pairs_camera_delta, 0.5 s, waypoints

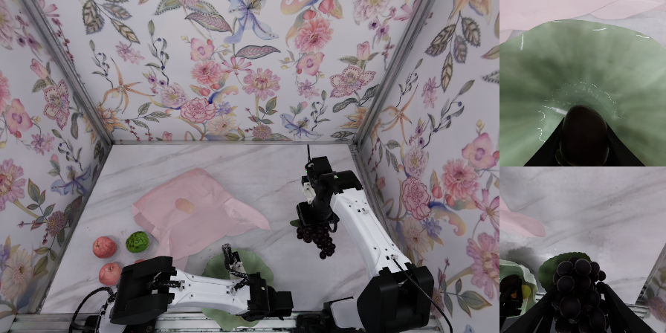R 188 165 794, -2 52 85, 98 -15 11, 60. L -34 367 805, -20 17 97, 94 -25 24, 43. Camera 884, 1 -64 -77

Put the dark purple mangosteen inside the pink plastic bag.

R: position x=+0 y=+0 z=+0 rotation rx=-0.1 ry=+0.0 rz=+0.0 grip=-9 | L: position x=-8 y=-73 z=-58 rotation rx=-3.9 ry=-0.3 rz=+17.7 grip=-5
